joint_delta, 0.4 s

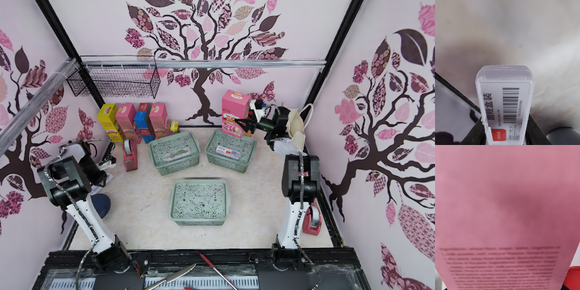R joints -2 117 87 31 -65 -2, 534 -172 292, 46 89 1, 88 -46 4, 61. L joints 28 125 96 -64 -4 61, 340 511 37, -9 3 -100, -52 -85 2, 39. Camera -128 -59 891, 64 -1 -77, -1 -100 0

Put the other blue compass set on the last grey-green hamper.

R494563490560445500459 L456469592371498508461
